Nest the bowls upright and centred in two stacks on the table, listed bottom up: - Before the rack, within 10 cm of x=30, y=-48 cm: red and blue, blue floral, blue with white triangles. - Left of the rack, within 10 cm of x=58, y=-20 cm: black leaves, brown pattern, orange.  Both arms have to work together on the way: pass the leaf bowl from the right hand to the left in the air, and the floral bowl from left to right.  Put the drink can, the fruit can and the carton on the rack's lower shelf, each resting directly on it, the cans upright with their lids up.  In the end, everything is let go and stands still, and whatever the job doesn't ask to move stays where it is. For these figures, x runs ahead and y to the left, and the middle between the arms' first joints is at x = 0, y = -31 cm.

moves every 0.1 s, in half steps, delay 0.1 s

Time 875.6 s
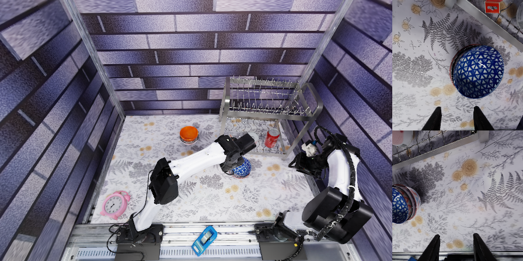C550 R609680342477593529589532467038 L539683347518594527591473532037

done
